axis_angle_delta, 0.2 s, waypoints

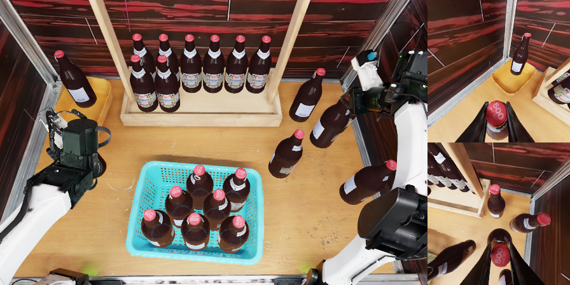R 464 -408 265, 63 14 -76, 24 -97 1, 28. L 367 348 223, 69 59 -41, 65 -76 1, 29. Camera -7 -12 867, 48 -4 -88, -1 -100 3

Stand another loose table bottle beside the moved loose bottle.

right position: 0.3 0.0 -0.4; rotation: 0.82 0.38 0.43 0.5; gripper: 0.0
left position: -0.1 0.0 -0.3; rotation: -0.19 0.89 -0.42 1.3; gripper: 0.0
